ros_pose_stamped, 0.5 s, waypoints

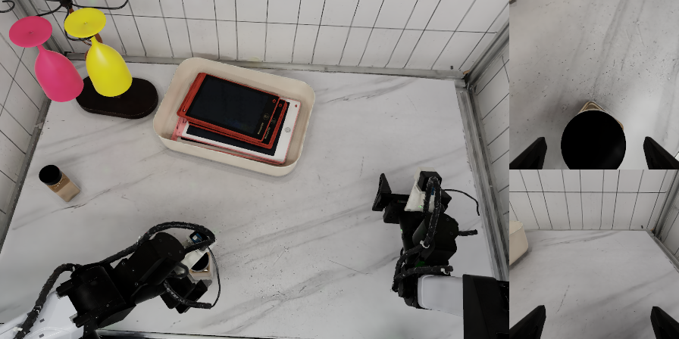R 368 -321 107, 97 -3 -24, -3 -100 1, 92. L 166 118 90, 37 -41 -83, -74 -68 0, 85. Camera 14 -3 877, 43 1 -90, 5 -100 1
right_pose: {position: {x: 0.3681, y: -0.3206, z: 0.1072}, orientation: {x: 0.786, y: -0.008, z: 0.618, w: 0.015}}
right_gripper: {position: 0.0924}
left_pose: {position: {x: 0.1665, y: 0.1185, z: 0.0901}, orientation: {x: 0.877, y: -0.385, z: 0.263, w: 0.116}}
left_gripper: {position: 0.0852}

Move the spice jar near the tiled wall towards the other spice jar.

left_pose: {position: {x: 0.1750, y: 0.1103, z: 0.0693}, orientation: {x: 0.875, y: -0.385, z: 0.269, w: 0.118}}
left_gripper: {position: 0.0848}
